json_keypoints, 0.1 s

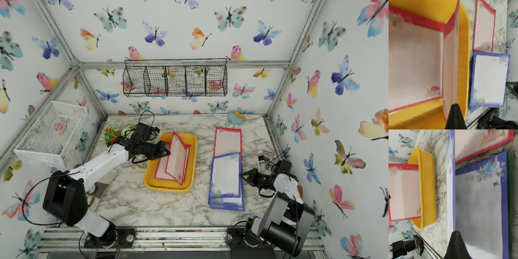R 241 -291 109, 49 65 -58, -10 -62 -78, 2. L 331 66 175, 28 -60 -75, -7 -79 61, 1. Camera -120 -65 901, 63 0 -77, -1 -100 -1
{"right": {"points": [182.8, -369.5, 178.3, 242.5, -284.4, 117.4, 240.4, -297.8, 100.6]}, "left": {"points": [296.9, 137.5, 264.8, 330.3, 57.5, 181.2, 331.8, 73.8, 168.8]}}

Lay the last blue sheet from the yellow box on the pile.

{"right": {"points": [174.8, -375.9, 150.8, 232.8, -295.6, 82.4, 230.5, -308.9, 67.7]}, "left": {"points": [307.8, 127.3, 241.5, 347.0, 56.8, 152.1, 348.4, 73.8, 141.6]}}
